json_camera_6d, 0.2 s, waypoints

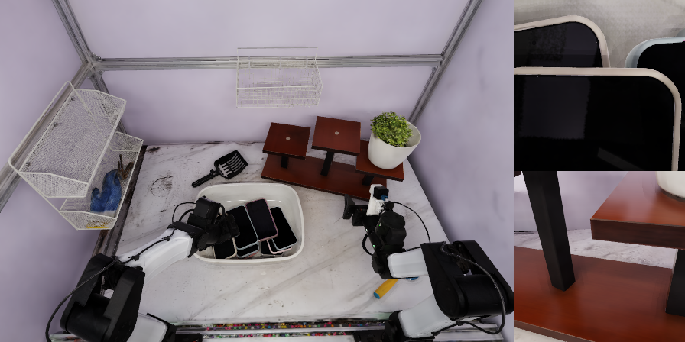R 334 85 904, -6 -66 75, 100 -1 7, 89. L -109 197 907, 24 18 95, 90 -41 -15, 89. Camera 878, 0 -64 -77
{"right": {"position": [0.334, 0.085, 0.904], "rotation": [0.041, -0.749, -0.662, 0.997, -0.010, 0.074], "gripper": 0.089}, "left": {"position": [-0.109, 0.197, 0.907], "rotation": [-0.368, -0.892, 0.263, 0.897, -0.415, -0.151], "gripper": 0.089}}

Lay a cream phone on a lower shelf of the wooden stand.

{"right": {"position": [0.334, 0.085, 0.904], "rotation": [0.041, -0.749, -0.662, 0.997, -0.010, 0.074], "gripper": 0.089}, "left": {"position": [-0.114, 0.196, 0.909], "rotation": [-0.376, -0.894, 0.244, 0.901, -0.414, -0.131], "gripper": 0.089}}
